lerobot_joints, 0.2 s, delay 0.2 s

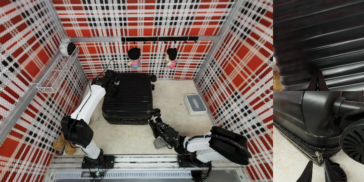R joints 61 79 9 53 23 6, 218 -47 113, 76 58 -28, 60 -80 -1, 23. L joints -16 94 95 -68 -1 -1, 366 208 231, 36 -7 -93, -25 -97 -2, 0. Camera -121 55 878, 64 0 -77, -1 -100 -1
{"right_j1.pos": 61.1, "right_j2.pos": 79.2, "right_j3.pos": 8.6, "right_j4.pos": 53.2, "right_j5.pos": 22.5, "right_j6.pos": 6.0, "right_grip.pos": 26, "left_j1.pos": -15.5, "left_j2.pos": 94.4, "left_j3.pos": 94.6, "left_j4.pos": -68.3, "left_j5.pos": -1.5, "left_j6.pos": -0.6, "left_grip.pos": 0}

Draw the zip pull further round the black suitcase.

{"right_j1.pos": 60.0, "right_j2.pos": 81.9, "right_j3.pos": 9.5, "right_j4.pos": 55.5, "right_j5.pos": 21.2, "right_j6.pos": 5.1, "right_grip.pos": 26, "left_j1.pos": -15.5, "left_j2.pos": 96.1, "left_j3.pos": 93.1, "left_j4.pos": -72.3, "left_j5.pos": -0.8, "left_j6.pos": -1.2, "left_grip.pos": 0}
